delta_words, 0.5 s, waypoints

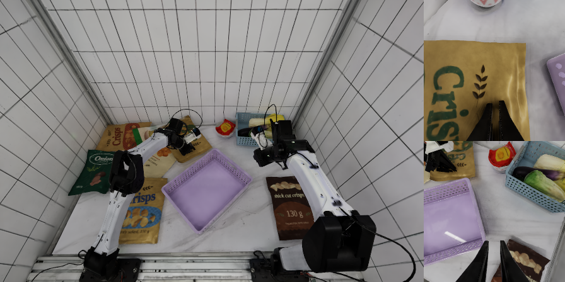R 191 606 430, -24 83 49, 90 1 43, 21. L -111 776 598, 51 82 27, 52 -4 -85, 6. Camera 801, 0 76 65, 100 0 0

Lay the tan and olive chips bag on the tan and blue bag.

R tipaway 0 L right 4 up 32 away 8 tipaway 3 tipright 1 close 2
